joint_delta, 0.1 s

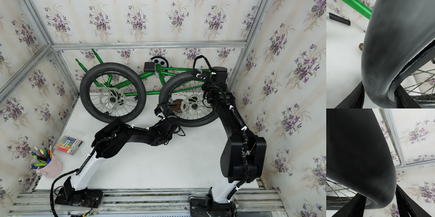R joints 3 97 86 -9 11 -62, 519 -295 337, 94 -11 -32, 23 -45 86, 59. L joints -53 136 88 23 -47 -58, 457 -87 95, 96 -4 -28, 15 -78 60, 55. Camera -156 -99 840, 67 5 -74, 8 -100 0

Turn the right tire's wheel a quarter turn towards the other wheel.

R502558584408525515459 L516494511435565486460
